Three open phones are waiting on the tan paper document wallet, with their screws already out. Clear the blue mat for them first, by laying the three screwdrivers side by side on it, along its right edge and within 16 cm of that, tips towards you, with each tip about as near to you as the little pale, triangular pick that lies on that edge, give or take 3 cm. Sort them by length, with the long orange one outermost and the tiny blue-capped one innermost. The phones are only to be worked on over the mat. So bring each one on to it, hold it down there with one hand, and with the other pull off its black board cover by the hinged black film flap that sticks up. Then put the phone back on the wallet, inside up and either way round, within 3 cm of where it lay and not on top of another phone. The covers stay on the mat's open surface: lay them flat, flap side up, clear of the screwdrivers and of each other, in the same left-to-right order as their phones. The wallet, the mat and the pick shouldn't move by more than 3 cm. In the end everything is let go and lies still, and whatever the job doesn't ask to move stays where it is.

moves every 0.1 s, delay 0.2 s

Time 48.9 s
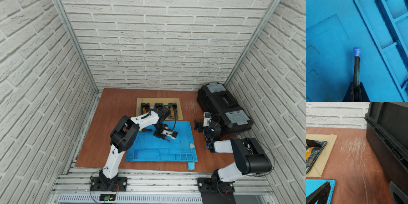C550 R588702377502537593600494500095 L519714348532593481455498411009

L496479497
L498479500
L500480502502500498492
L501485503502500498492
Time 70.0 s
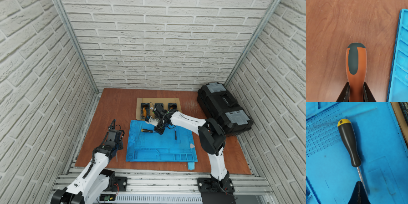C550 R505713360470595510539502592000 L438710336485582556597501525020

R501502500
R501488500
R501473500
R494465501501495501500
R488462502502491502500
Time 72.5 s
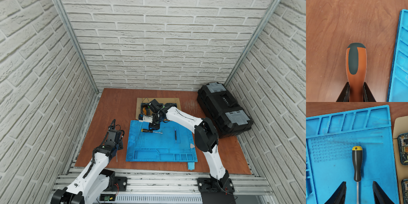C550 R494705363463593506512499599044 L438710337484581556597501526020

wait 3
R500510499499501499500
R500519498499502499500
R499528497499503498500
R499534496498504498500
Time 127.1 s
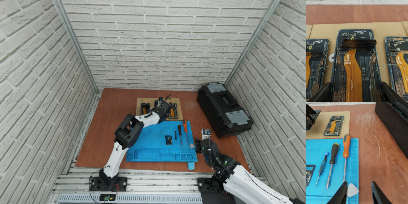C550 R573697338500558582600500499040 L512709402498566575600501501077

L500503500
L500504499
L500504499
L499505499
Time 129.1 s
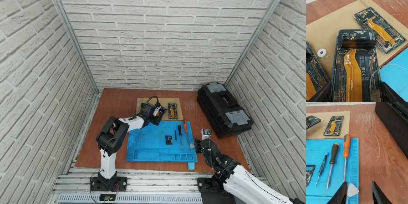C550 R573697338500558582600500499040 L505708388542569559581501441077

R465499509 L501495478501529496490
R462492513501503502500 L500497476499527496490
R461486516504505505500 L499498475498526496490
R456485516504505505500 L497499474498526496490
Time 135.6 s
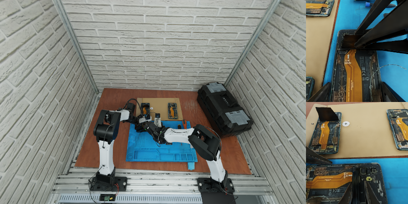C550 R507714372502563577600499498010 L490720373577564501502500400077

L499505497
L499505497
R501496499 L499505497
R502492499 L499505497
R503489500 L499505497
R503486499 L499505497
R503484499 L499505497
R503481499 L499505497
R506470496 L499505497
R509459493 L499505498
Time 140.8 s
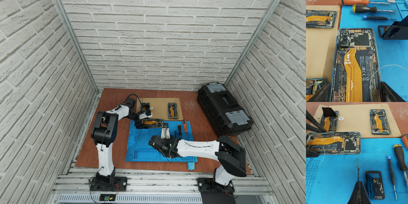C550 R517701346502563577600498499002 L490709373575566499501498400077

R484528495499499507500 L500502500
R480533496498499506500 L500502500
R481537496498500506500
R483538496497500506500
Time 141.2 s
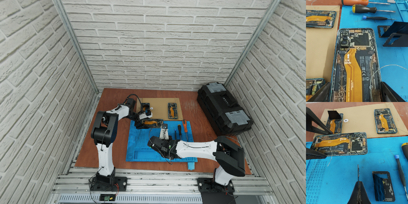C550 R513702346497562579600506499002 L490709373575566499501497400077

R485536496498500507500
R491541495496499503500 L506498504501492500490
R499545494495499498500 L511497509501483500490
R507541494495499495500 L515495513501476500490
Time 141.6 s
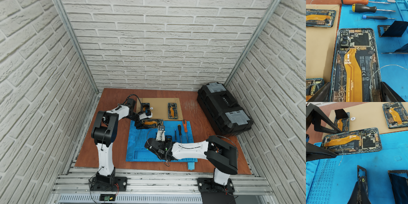C550 R506706346490559580598517499002 L490710373575566499501497400077

R510534493495499493500 L518484521504472500490
R509525494496499495500 L520476531508470500490
R506519496497500496500 L518475535509467501490
R506519496497500496516 L516477536509466501490
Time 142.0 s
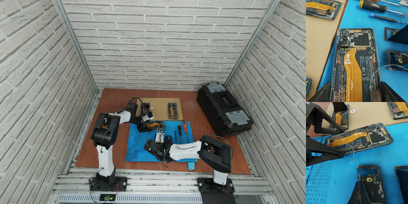C550 R505713346490561579598517499002 L494714371574567508519490402077

R506519496497500496515 L515478536509465501490
R506516496497500497512 L513476537510464501490
R504511497 L512473538511463500490
R504491492 L511471537511464500490
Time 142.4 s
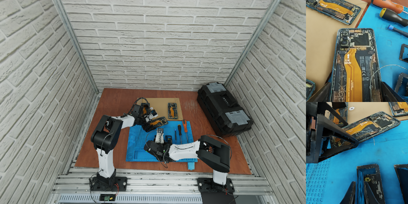C550 R506715346491562578599515499016 L500714374567569525544490411077

R504475488 L509469537512465499490
R504468486 L505468534512470499490
R505455485502500500500 L504467534512472499490
R507450485 L505467535513472498490
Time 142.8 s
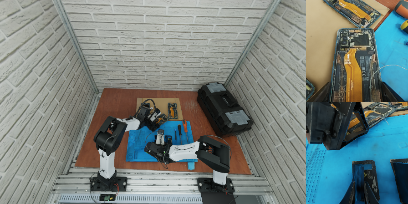C550 R507716343492564576599513499016 L505715378556572541565492425077

R509447485503501498500 L508466536513473498490
R523455490504502497524 L509468535513472498490
R537466495505502495524 L508473535512472499490
R547477499505503494513 L505478533510472500490
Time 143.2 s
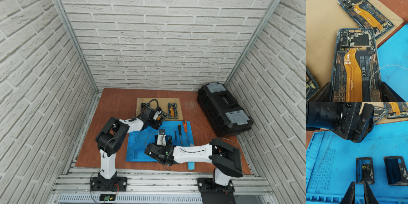C550 R508705337490564576599513501022 L508713381546572552579495438077

R552487501505502492500 L501481531509472500490
R551490504505501492500 L499482530509471500490
R552490507505501493500 L498482529509471500490
R550489507506501494500 L497482530510471501490
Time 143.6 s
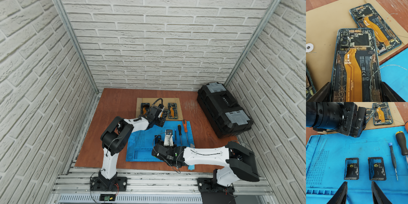C550 R520700335493563577599510500040 L512711386535571561588496454077

R547488507506500495500 L496482529510471501490
R545489507506500495500 L494482529510471501490
R544490507506500495500 L492484530510471501490
R539490506506499495500 L490486529510471501490
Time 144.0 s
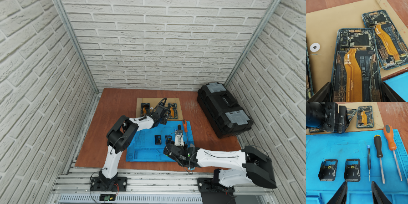C550 R536700336498562578600504499040 L514712391521572566596498471077

R534491505505499495500 L489487527509473502490
R520491505504498496500 L488485520509479502490
R509492504503498497500 L489489517510484502490
R502494503502498498500 L490492515510488502490
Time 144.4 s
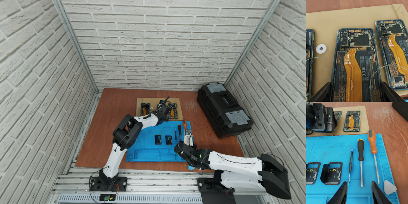C550 R549699337501560580600501498040 L514714396508572569599498490077

R501495502 L493495516510490502490
R501495502 L494495517510491502490
R501495502 L495491519512491501490
R501495502 L495489519511492501490
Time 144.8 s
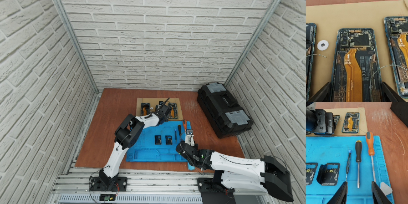C550 R550699337501559581600498500040 L513717397504573568600500495077

R501496501 L495492518511492501490
R501498501 L495494516510493501490
R501499500 L495495515509493502490
L494494513508493502490
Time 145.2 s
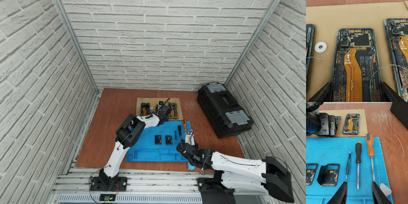C550 R550698338501558581600498500040 L514718398504571570600499495077

L493494512507493502490
L493493510507493503490
L493493510507493503490
L492493510506493503490
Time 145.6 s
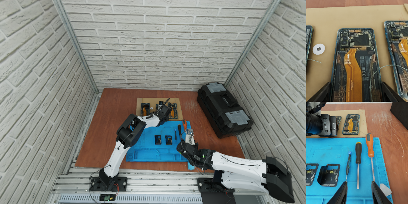C550 R550697338501558582600499500040 L514719400504570572600498496077

L492493510506494503490
L493493508506494502490
L493492507506495502490
L494492506505495502490
L496491505504496501490
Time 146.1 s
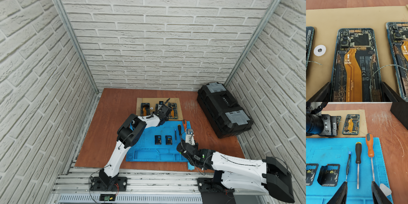C550 R550697338501558582600499500040 L514719401502569573600500498077

L498492504504498500490
L500492504503499499490
L502493503
L502495501
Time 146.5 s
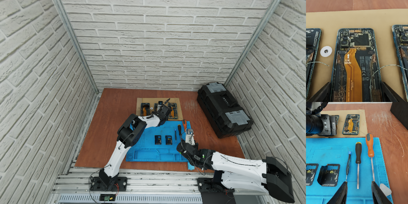C550 R550697338501558582600499500040 L512719401498567574600502501077

L502495501
L502496500
L501496500
L501496500
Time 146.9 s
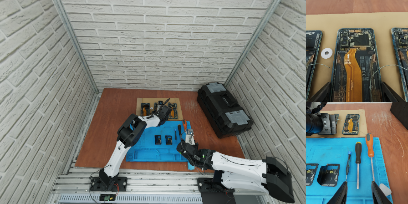C550 R550697338501558582600498500040 L512718402498566575600502502077

L501496500
L501497500
L501497500
L501497500
L501497500
L501497500
L501497500
L501497500
L500502499
L500506498
L500509498
L499512498
L497513497
L497513496
L497514495498500502490
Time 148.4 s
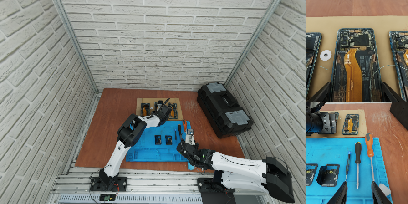C550 R551697338501558582600498500040 L513718403499564577600500502077

L497514495497501502490
L496514495497500502517
L496514495497500502517
L497513495497500502516
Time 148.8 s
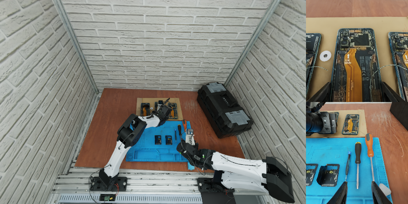C550 R551697338501558582600498500040 L513718403499564577600499502077

L496514494497500503500
L496514494496500503500
L497512495497500502500
L497492497497500502500
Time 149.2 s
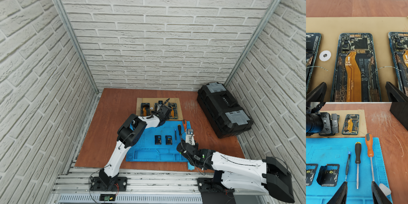C550 R551697338501558582600498500040 L513718403499564577600499502093

L497474497497500502500
L490455498
L485434501501499499500
L473437504503499497500
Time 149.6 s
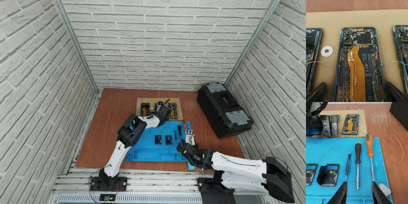C550 R551697338501558582600498500040 L511719401497567574600503502093

L462451506503499497500
L457475503
L456494500499500500500
L464497500
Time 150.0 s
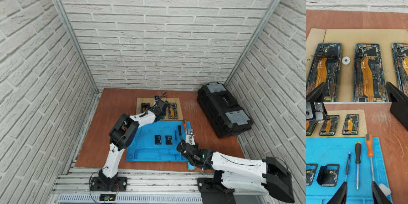C550 R551697338501558582600498500040 L502704402496565576600501505093

L471491502502502498500
L479483505504503497500
L488484506505503496500
L495489506505503496500
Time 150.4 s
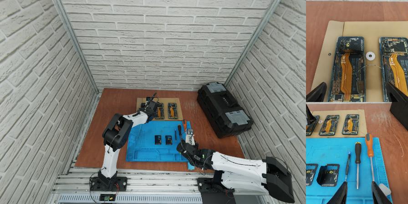C550 R551697338501558582600498500040 L488708400492568572600504508093

L499495504504503497500
L500496504503503497500
L500495505503502497500
L499496505503502498500
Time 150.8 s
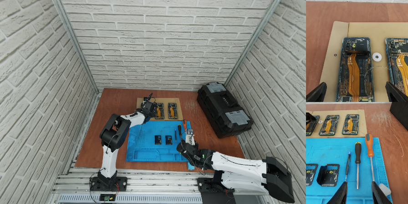C550 R551697338501558582600498500040 L485709401493568573600503507093

L498499504503501498500
L498501503502502498500
L499500504
L500497504
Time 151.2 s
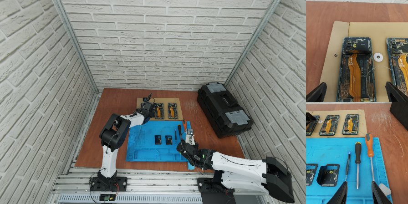C550 R551697338501558582600498500040 L484710401493567574600502507093

L501496504
L502497503
L502497503
L501497503
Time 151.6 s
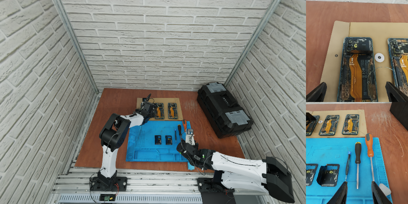C550 R551697338501558582600498500040 L483710401494566575600501507093

L501497502
L501498502
L501498501
L501498500
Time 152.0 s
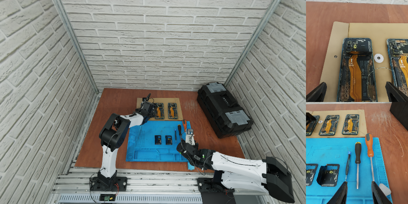C550 R551697338501558582600498500040 L484710402495566575600501506093

hold
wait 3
L500507501
L500515501
L499522501
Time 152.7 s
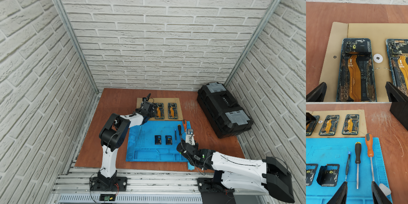C550 R551697338501558582600498500040 L484710402496566575600500505093

L499529500
L499534500
L499535500
L499526500
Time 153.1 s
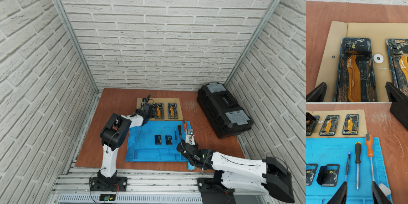C550 R551697338501558582600498500040 L484713402496565576600499505093

L499517501
L500511501
L500509501
L499511500
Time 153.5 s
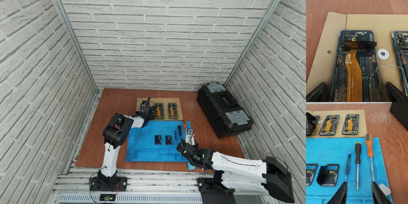C550 R551697338501558582600498500040 L484718402496565576600499505093

L499511499
L499511499
L499508499
L499507498499500501460
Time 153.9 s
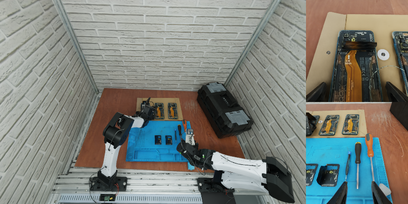C550 R551697338501558582600498500040 L484719402496564576600499505093

L498507497498500501460
L498505498498500501460
L498505497498500501460
L498504497498500501460
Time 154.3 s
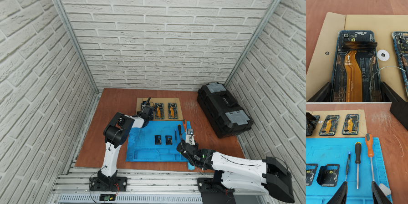C550 R551697338501558582600498500040 L484720403497564577600499505077

L499492497
L499479498
L499467498
L499457499
L499459499
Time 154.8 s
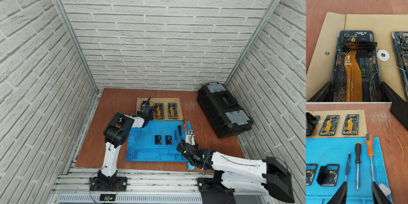C550 R551697338501558582600498500040 L484719403496565576600500505077

L501463502503500499490
L503465506506500498490
L504466507507500497490
L504466508507500497490
